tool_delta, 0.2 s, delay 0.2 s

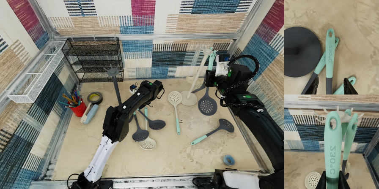R 335 444 499, -4 28 96, 100 -2 5, 17. L -31 704 490, -39 86 32, 70 5 71, 38. Camera 795, -1 78 63, 100 1 0

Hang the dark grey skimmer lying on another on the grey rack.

R507506501497506501483 L499497503501501501501
